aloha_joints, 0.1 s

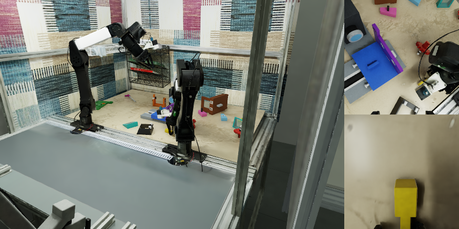R joints 35 70 32 -42 -11 -51, 145 -166 17, 0 25 -97, 100 -7 -2, 32. L joints -64 87 109 -73 -11 -26, 199 -6 338, 43 -47 -77, -59 -79 16, 39. Camera -864 -705 576, 82 44 -37, 47 -88 0
[-1.109, 1.517, 1.905, -1.266, -0.188, -0.450, 0.42, 0.607, 1.230, 0.559, -0.737, -0.186, -0.893, 0.34]

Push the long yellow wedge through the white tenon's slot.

[-1.109, 1.517, 1.905, -1.266, -0.188, -0.450, 0.42, 0.609, 1.242, 0.560, -0.708, -0.186, -0.891, 0.34]
